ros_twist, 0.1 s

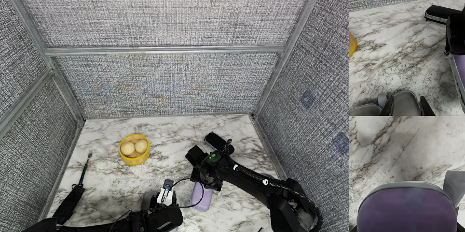R 261 -144 86, 17 -9 -98, -42 -91 1, 83. L 205 20 131, 82 -30 -49, -35 -94 -2, 30. Camera -64 19 864, 69 -4 -72, -5 -100 1

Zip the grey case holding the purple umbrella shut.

right_twist: {linear: {x: 0.049, y: 0.017, z: 0.003}, angular: {x: -0.02, y: 0.00, z: -0.53}}
right_gripper: {position: 0.042}
left_twist: {linear: {x: -0.023, y: -0.124, z: -0.004}, angular: {x: 0.08, y: 0.01, z: 0.24}}
left_gripper: {position: 0.031}
